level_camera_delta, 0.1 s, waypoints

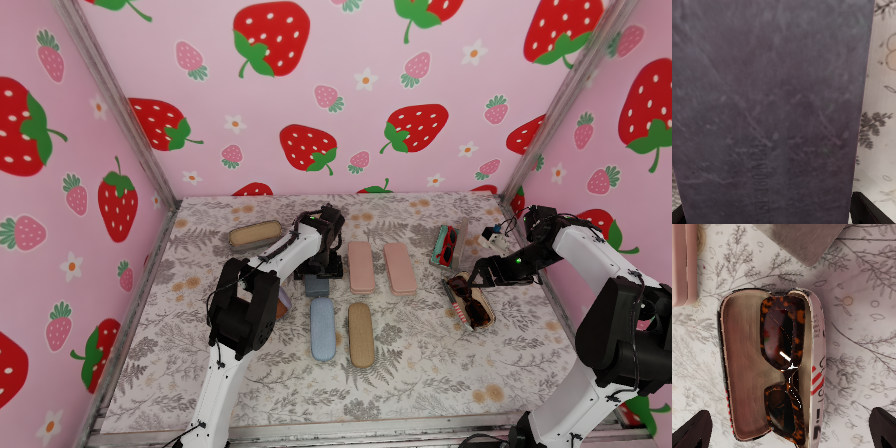R 393 706 418, -35 93 11, 92 32 23, 93. L -36 786 479, -2 99 14, 100 1 5, 85. Camera 805, 1 76 65, 100 -2 0

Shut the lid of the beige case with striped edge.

R499500500500500499501 L500495501501499500501
